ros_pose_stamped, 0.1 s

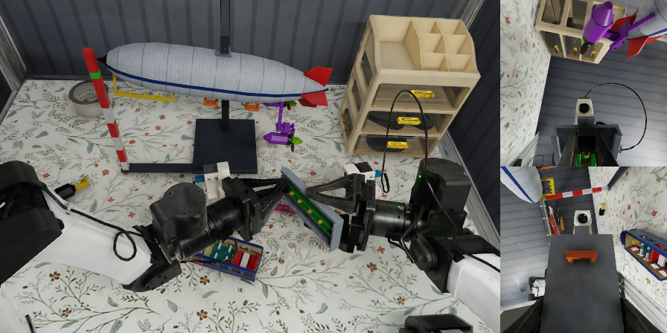R 201 -137 190, 27 95 -14, -17 -9 -98, 66. L 249 -85 177, 53 -85 -1, 16 9 98, 15. Camera -122 2 696, 63 -6 -78, -4 -100 5
right_pose: {position: {x: 0.2007, y: -0.1373, z: 0.1896}, orientation: {x: -0.738, y: 0.154, z: -0.043, w: 0.656}}
right_gripper: {position: 0.0659}
left_pose: {position: {x: 0.2489, y: -0.0853, z: 0.1772}, orientation: {x: 0.661, y: 0.259, z: 0.132, w: 0.692}}
left_gripper: {position: 0.0152}

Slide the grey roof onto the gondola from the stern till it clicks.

right_pose: {position: {x: 0.2005, y: -0.1372, z: 0.1896}, orientation: {x: -0.738, y: 0.154, z: -0.043, w: 0.656}}
right_gripper: {position: 0.0547}
left_pose: {position: {x: 0.2350, y: -0.0955, z: 0.1801}, orientation: {x: 0.665, y: 0.251, z: 0.119, w: 0.694}}
left_gripper: {position: 0.0000}
